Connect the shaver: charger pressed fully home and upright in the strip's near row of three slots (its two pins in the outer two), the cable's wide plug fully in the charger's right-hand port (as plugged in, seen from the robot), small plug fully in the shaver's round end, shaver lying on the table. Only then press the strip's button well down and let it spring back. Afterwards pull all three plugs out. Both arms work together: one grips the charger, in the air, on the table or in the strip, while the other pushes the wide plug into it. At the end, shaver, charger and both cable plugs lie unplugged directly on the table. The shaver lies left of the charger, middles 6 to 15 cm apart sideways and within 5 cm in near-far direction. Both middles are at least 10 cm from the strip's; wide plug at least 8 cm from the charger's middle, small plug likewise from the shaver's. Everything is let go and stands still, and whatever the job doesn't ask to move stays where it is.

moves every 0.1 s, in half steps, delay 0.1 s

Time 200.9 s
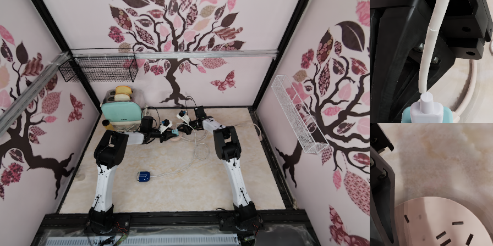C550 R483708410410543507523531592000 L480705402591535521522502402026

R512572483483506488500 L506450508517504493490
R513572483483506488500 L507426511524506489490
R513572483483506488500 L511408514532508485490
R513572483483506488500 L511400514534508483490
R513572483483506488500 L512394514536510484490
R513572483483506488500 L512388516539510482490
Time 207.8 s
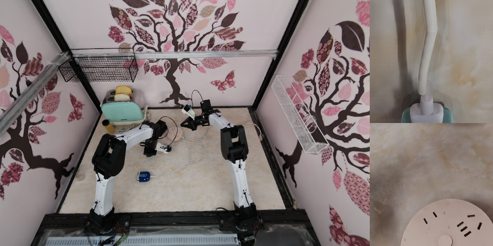C550 R490693407409542506521532593000 L443712371471596501502502400026

R502508501 L479508479489502515490
R502508501 L479508479489502515490
R500506500 L481508480489502515490
L481508480489502515490
L480508477489502515490
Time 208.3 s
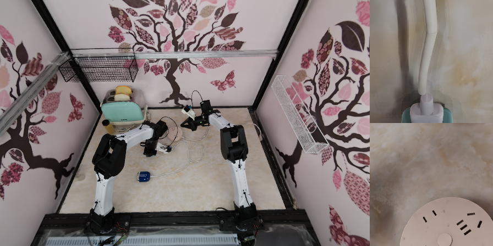C550 R490694407409542506521532592000 L443712371470595502502503400026

L481508480490502514490
L481508480488502511490
L483506480489500509490
L489506480489500507490
L492506485493500504490
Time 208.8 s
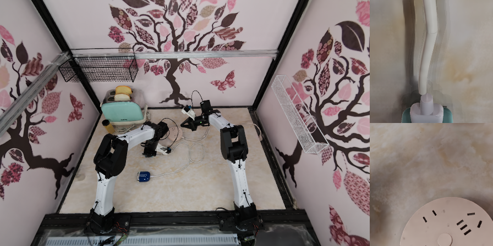C550 R490694407409542506521532592000 L442713370465594501500501400026

L494506486493500502490
L496506486493500502490
L495506488493500502490
L495506488
L497504491
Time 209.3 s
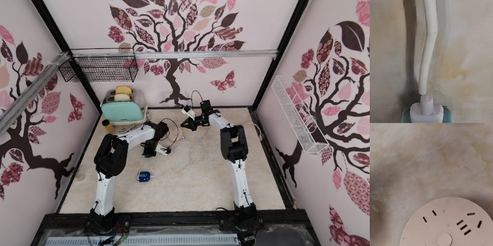C550 R490694407409542506521532592000 L441713369464593500500500400026

L498504493
L500506494
L500506494
L499504496
L499504496
L499504496
L499504496
L501504496
L501504496
L501504496
L501504496
L501504496
L501504496498500499531
L501504496498500499531
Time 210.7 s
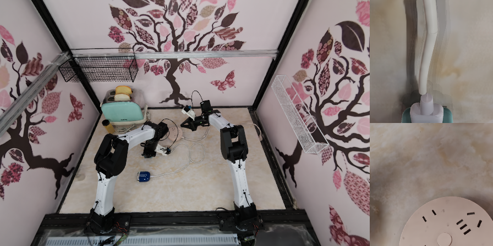C550 R490694407409542506521532592000 L441713368463593498500498400030

L501504498499500498526
L507488512508500494500
L511482518512500493500
L511482518512500493500
L509482517511500493500
L509482517511500485500
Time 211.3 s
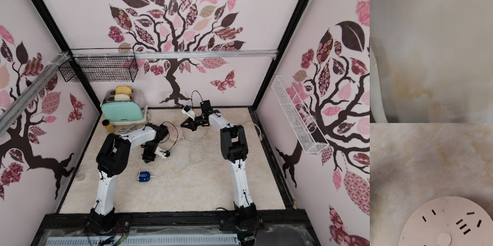C550 R490694407409542506521532592000 L440716366461592494501493400056

L506482514510500480500
L501486511508500467500
L498490512504502457500
L500494513505502449500
L508494515506504445500
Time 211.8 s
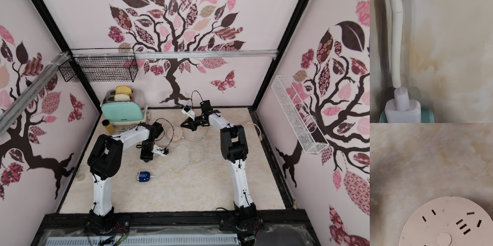C550 R490694407409542506521532592000 L438714366480598496503496400056

L514494515507506442500
L518494516507508442500
R491502487504498499528 L518494516508508440500
R481502471507496498528 L520492517508508440500
R465500450513492498520 L521490515508508440500
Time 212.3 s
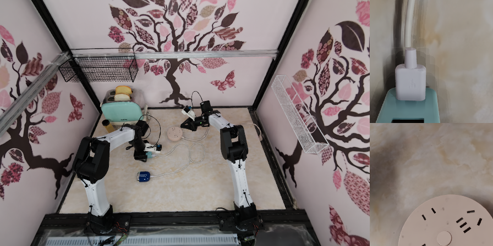C550 R491699405410543505521534591026 L437714366514599496503496400056

R450476439523488499500 L521486515509508442500
R446452450529486500500 L521486513510508453500
R443444454533486502500 L519484512509508455500
R447454453535486502500 L519482512510508453500
R458468454529488500500 L515484513508506459500
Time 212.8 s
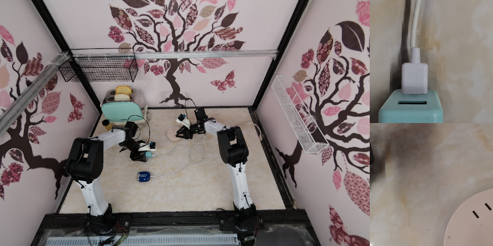C550 R483700393411545501516529594027 L438714367538592497502496400056

R454472451529488500500 L512486510509504457500
R449470449531486501500 L514486508508506454500
R455468455529488500500 L513490506506506458500
R449464453531486501500 L510492507505504456500
R449466449533486502500 L511500503504504453500
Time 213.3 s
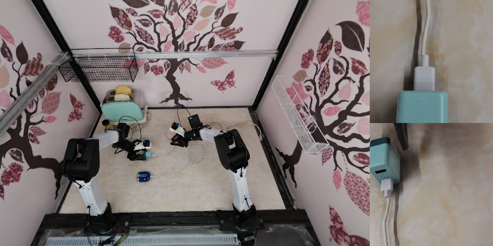C550 R475701381412547498509520598027 L438711368559581500501499400056

R458470454529488502500 L511508499500504458500
R453480454529488502500 L509510498501504456500
R455484463527490502500 L510506501503506457500
R456490466526492504500 L508504500503504457500
R467482478522494504500 L508504500504504468500
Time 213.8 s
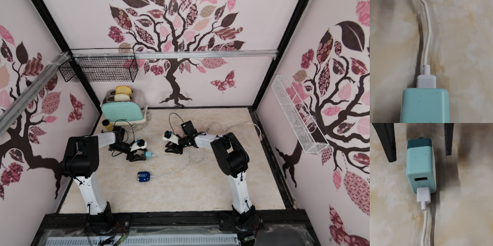C550 R467704369413550495500511599027 L438712368577564500501499400056

R475484492519496506500 L508500500502504471500
R481486507517498505500 L508500500502502473500
R481492507515498507500 L504504499499502475500
R486502506511500503500 L502504501499500477500
R485510500510498503500 L502502501499500481500
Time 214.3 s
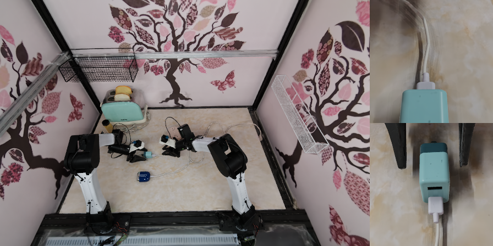C550 R464705368413549497499504600027 L438712368584554500499501400056

R486516498506498502500 L502500501499500481500
R485522495 L502502501499500483500
R487526496 L500504500497500482500
R487524496 L500504500496500484500
R489516497 L500502500496500486500
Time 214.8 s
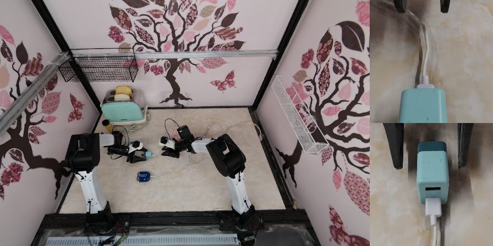C550 R463708367412548498499502600027 L438713368588548500499502400056

R490510497 L501500502497500489500
R492506498 L501500504497500491500
R492506498 L501502504496500493500
R493508496 L499504502496500493500
R493508496 L500504500495498494500
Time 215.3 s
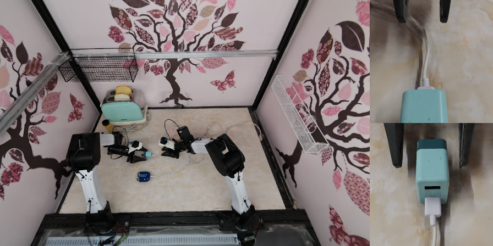C550 R463708368412548498499501600027 L438713368589545500499502400056

R493506496
R497504497
hold
hold
hold
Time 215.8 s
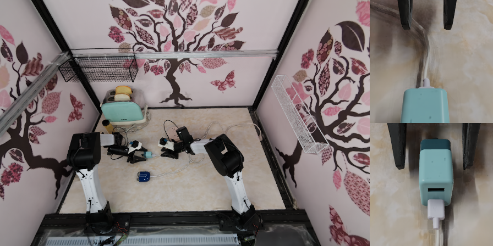C550 R462709367412548498498501600027 L438713368590544500499501400056

R489502501 L500502500500500500460
R479504500 L500502500500500500460
R461508499 L500502500500500500463
R447504503 L500502500500500500475
R453492509 L500502500500500500475
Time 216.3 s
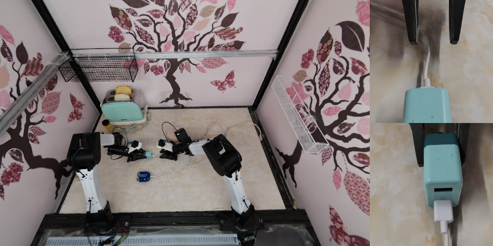C550 R458712365413549496497504600027 L438713368590544500499501400026

R458486514505502504500 L500502500500500500475
R464486516505502504500
R464488516505502504500
R465490510
R476490510
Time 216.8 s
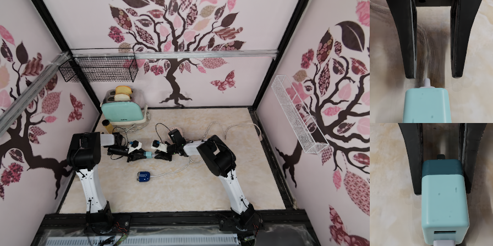C550 R451713365413549496497503600027 L438713368590543500499501400026

R482492511
R488496513
R488496511
R491498510
R489498509
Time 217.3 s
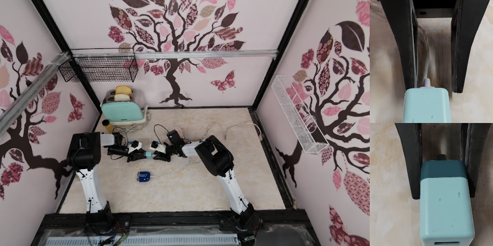C550 R450715365413549497498503600027 L438713368590543500499501400026

R491498510505500504500
R491496508
R491492508
R491488508
R492490506
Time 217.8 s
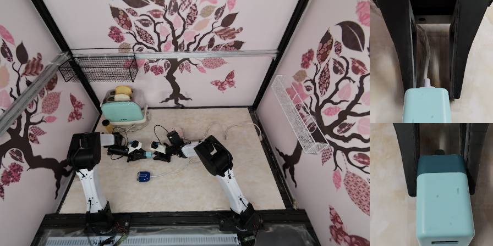C550 R450716366413549497498502600027 L438713368590543500499501400026

R492490506
R492490506
R494490506
R496492507
R496494505
R499498504
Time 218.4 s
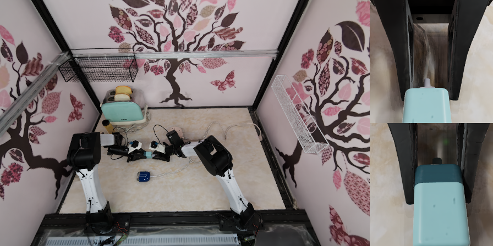C550 R449715366412548498498501600027 L438713368590543500499501400026

hold
hold
hold
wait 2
R500500500500500500472
R500500500500500500472
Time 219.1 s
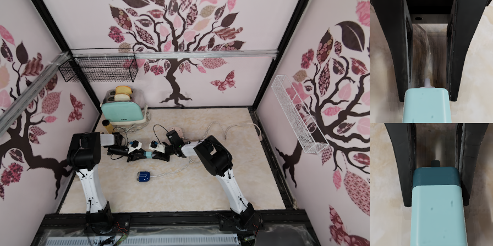C550 R449715367412548498498501600013 L438713368590543500500501400026

R501500498500500500488
R501500498500500500488
R501500498500500500488
R517506505495504494490 L487498502500498506490
R532512512491510489490 L475494505501498511490
R549522517486514483490 L465496506502496515490
R563532519482516478490 L455498509502494521490
R569534521482518476490 L455498511504494522490
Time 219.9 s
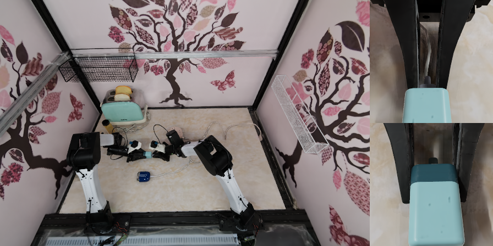C550 R449715367413549498498501600013 L438713368590543500500501400026

R575538523481520473490 L450498512503494524490
R577538523480522475490 L452498513503494524490
R579538522480526475490 L452498513504494522490
R579536522484520476490 L452498513504494522490
R580536520488512478490 L452498513504494522490
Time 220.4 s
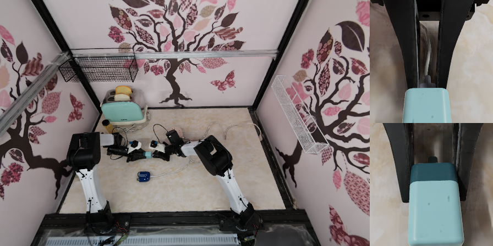C550 R449715367413549497498502600013 L438713368590543500500500400026

R583536521485516473490 L452498513506494523490
R585538522485520468490 L452498513506494523490
R583536523483522472490 L452498515506494523490
R578536524484522478490 L452498515506494523490
R551522511489514488490 L472498508505498518490
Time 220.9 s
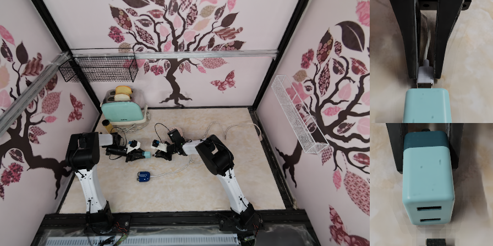C550 R454716369415553499501505600013 L435712369589545503503500400026

R517510486495504494490 L503498497502506509490
R503506478497500497490 L524500490500508500490
R504506480 L526500491499508498490
R498502479499500498490 L528500490499508496490
R494498477498498499490 L533498489497508495490
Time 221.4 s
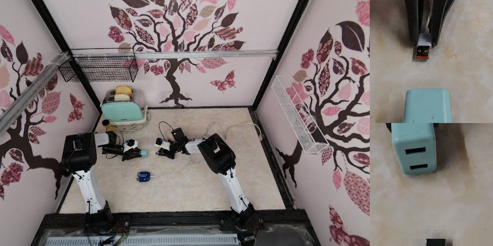C550 R456717371415552501504504600013 L431712370587550506505502400026

R492496477500496500490 L535498490498508493490
R492492479499496502490 L537498488498508491490
R491490481501496502490 L535498488498508491490
R490488484501496504490 L535498488497508489490
R494488486 L533498489497506489490
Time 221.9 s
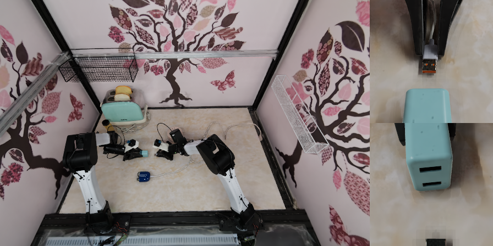C550 R454717369414551500501503600013 L433712370587550504503503400026

R497488489 L531498488497506489490
R499490489 L526498489497504491490
R501490490 L526498489497504491490
R501492490 L526498489497504491490
R501492490 L526498489497504491490
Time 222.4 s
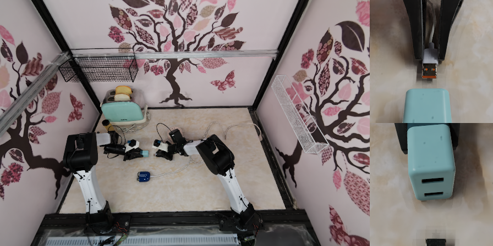C550 R453716369414551500501503600013 L433712370587549504502503400026

R501490490 L524498490495504490490
R498488493 L517496493497502491490
R500488494 L507496496496500493490
R499488496 L502496499
R499488498 L502496499
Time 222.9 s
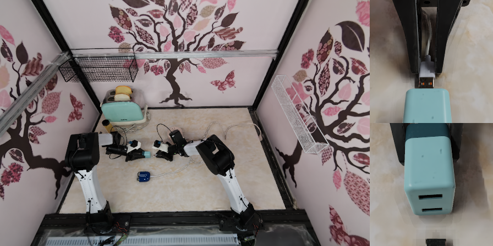C550 R454717368414551499501504600013 L436712369588547501500502400026

R499490502 L501496498
R499494502 L500496500
hold
hold
hold
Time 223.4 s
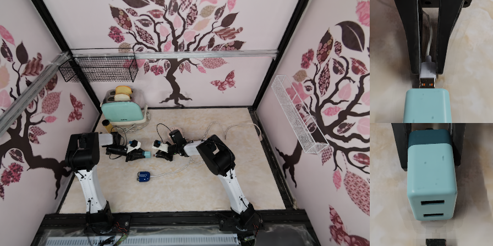C550 R453716367413550499500504600013 L437712368589546501501501400026

hold
hold
R500496508502504501490 L492490500502496501490
R497496516504508501490 L485480495502490499490
R497496524503514503490 L470480489502480499490
R495494532505518504490 L457480485504474499490
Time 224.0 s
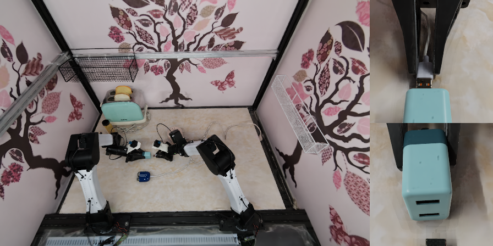C550 R453716367413550499501505600013 L436712367589545501502498400026

R496496534505520504490 L452478494509472498490
R498500529506516502490 L465480506513480500490
R499506525506514500490 L474490509512484502490
R500512521504512499490 L479496506510488501490
R501516519504512499490 L480498504510488501490
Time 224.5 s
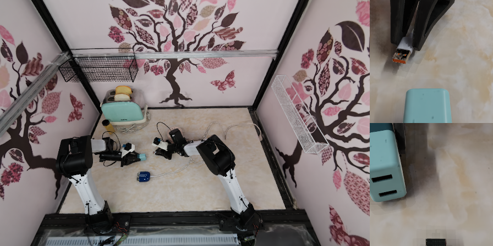C550 R453714371413548505508504600012 L430712363589544512515497401026

R501518519504512499490 L477496506510488501490
R501522517504510499490 L479498506511488503490
R502526515502510499490 L477502506509488505490
R502530513502510499490 L476506503508490507490
R503532511501510496490 L478506504508492509490
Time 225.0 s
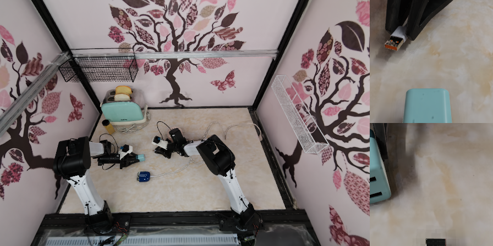C550 R452712373412546510512502599013 L427712363590540519521498402026

R504536507501508496490 L482506505505494510490
R505536506499506496490 L484506504505496510490
R505536504499506496490 L486506504505496512490
R505536504499506496490 L486506504505496512490
R505536504499506496490 L486506504505496512490
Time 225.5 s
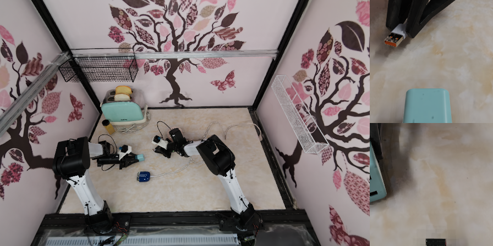C550 R452712374412546511513501599013 L427712363590539520523498403026

R503534503499504496490 L486506504505498512490
R504530501 L489506503503498509490
R502518501 L493504502500500506490
R500504500 L498504501
L498504499
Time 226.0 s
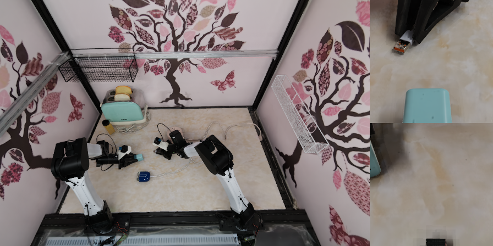C550 R453717374413548513516501599013 L425712363588542522524501403026

L498504499
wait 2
R500498500500500500516 L500502500499500502531
R500498500500500500516 L500502500499500502531
R500498500500500500514 L500500500500500500526
L504492501502500494500
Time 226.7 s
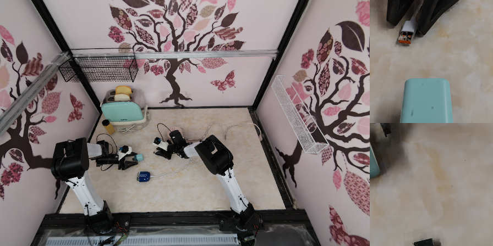C550 R453717374413548513516501599027 L424714363586547521524501403056

L506488502502500492500
L506488502502500492500
L506488502502500492500
R504484499 L504472499503500490500
R507468498 L501456498503500490500
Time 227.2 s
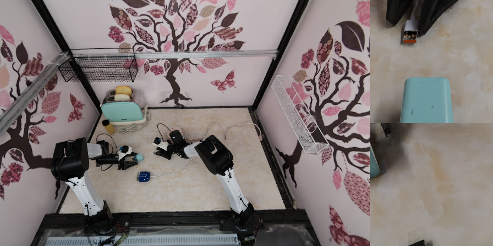C550 R453717374413548513516501599027 L425714363587545522524501403056

R520450496 L495440496502500494500
R534432491 L490428497
R539424468502496501500 L497436476502504501500
R537422448503492503500 L502450452497510503500
R535434431503490503500 L508462433494514505500
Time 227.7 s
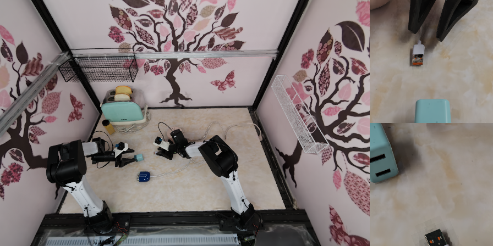C550 R457710369414549512515502599027 L423703362587544523524504403056

R524454447503490503500 L507478444493512504500
R518462441503488503500 L511500436493516508500
R513464431503486505500 L516516427492520512500
R513462410503484505500 L518528412491522516500
R504456432506484508500 L516522427492518514500
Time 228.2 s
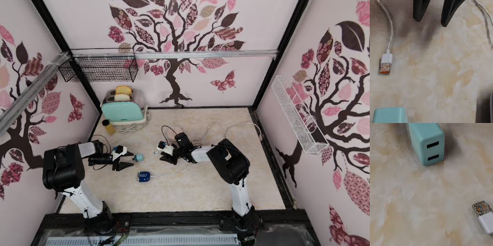C550 R463707356414551507511505599027 L425701352587546515516503401056

R501452435508486509500 L520524429493520515532
R503456434508486509500 L523530430495522515532
R510462417506484508500 L528536421493524515517
R505462437508488509500 L524530436496520513500
R499482456508490509500 L527534458498514512500
